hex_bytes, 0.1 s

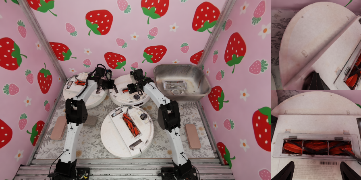R 0 776 677, -25 79 55, 92 1 40, 81. L -158 813 725, 52 74 43, 85 -43 -29, 0. Camera 908, 1 76 65, 100 -1 0

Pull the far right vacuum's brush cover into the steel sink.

8008068038008008002698008008007F67F8811FFF
